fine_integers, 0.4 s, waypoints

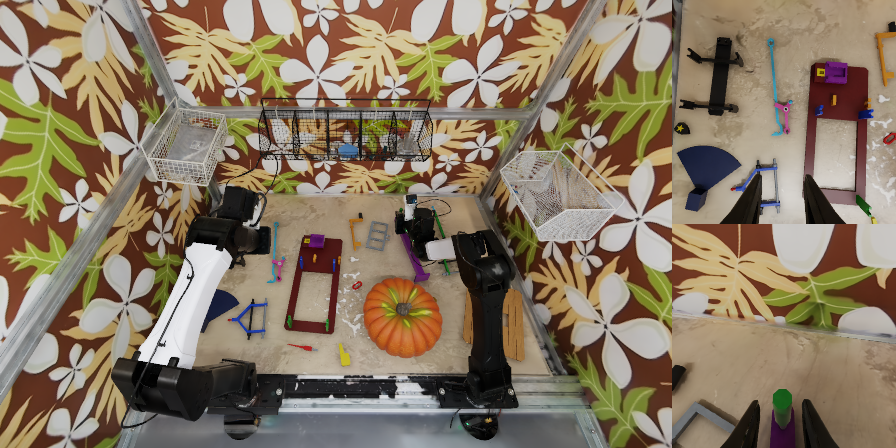R 584 -184 70, 92 17 -35, 18 -98 -1, 30. L 309 273 270, 51 0 -86, 0 -100 0, 30. Camera -118 66 881, 63 0 -78, 0 -100 0
58434,-18448,7014,-24898,-2154,-17194,3022,30867,27288,26992,30236,-2,8380,3011

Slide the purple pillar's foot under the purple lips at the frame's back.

58544,-18563,6708,-25088,-1967,-17065,3004,30871,27331,26981,30231,43,8401,3026
